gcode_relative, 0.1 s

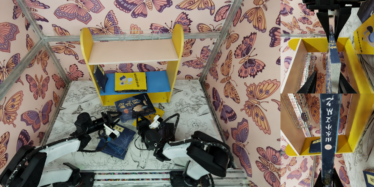R 282 -38 189, 93 36 -1, -3 5 -100, 13. L 273 64 206, 45 -89 -5, -1 5 -100, 38. Camera -130 -55 882, 64 0 -77, -1 -100 -1

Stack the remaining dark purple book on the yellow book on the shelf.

T1 G91 G1 X0.5 Y-0.3 Z-0.1 A0.0 B0.0 C0.0 S0.0
T2 G91 G1 X-9.4 Y4.6 Z-1.8 A-0.2 B1.2 C-1.9 S38.3
